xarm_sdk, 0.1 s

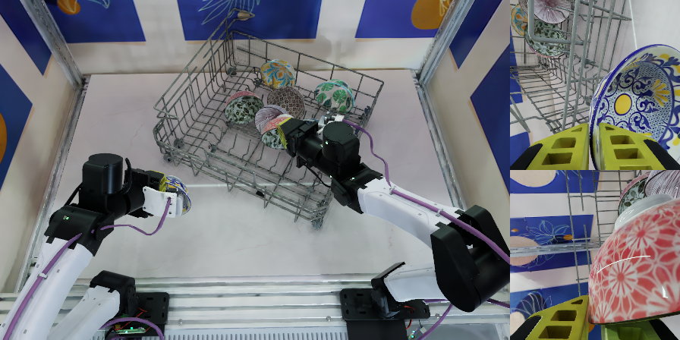R 358 -69 239, 76 61 -21, -17 -12 -98, 6. L 234 205 206, 66 -41 -63, -64 13 -76, 4. Camera -179 -4 938, 52 0 -86, -2 -100 -1
right.set_servo_cartesian([358.3, -69.4, 238.8, -101.9, 0.6, -51.3])
right.set_gripper_position(55)
left.set_servo_cartesian([234.2, 204.8, 206.0, -129.7, -10.3, -113.2])
left.set_gripper_position(41)

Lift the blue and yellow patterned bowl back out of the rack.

right.set_servo_cartesian([377.8, -32.7, 281.5, -93.0, -0.2, -50.3])
right.set_gripper_position(0)
left.set_servo_cartesian([241.0, 187.1, 220.8, -125.5, -12.4, -118.6])
left.set_gripper_position(0)
